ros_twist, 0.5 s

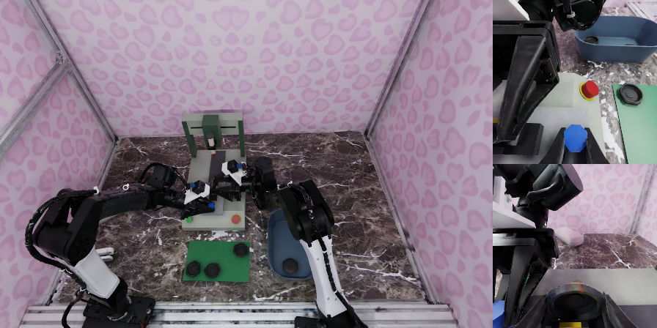R 390 80 117, -9 99 -5, 100 9 -1, 50. L 313 86 96, 11 -87 -48, -99 -13 0, 19. Camera -123 -116 898, 62 10 -78, 12 -99 -3

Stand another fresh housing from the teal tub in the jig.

right_twist: {linear: {x: -0.001, y: 0.000, z: -0.001}, angular: {x: 0.00, y: 0.00, z: 0.00}}
right_gripper: {position: 0.038}
left_twist: {linear: {x: 0.000, y: 0.000, z: 0.000}, angular: {x: 0.00, y: 0.00, z: 0.00}}
left_gripper: {position: 0.013}
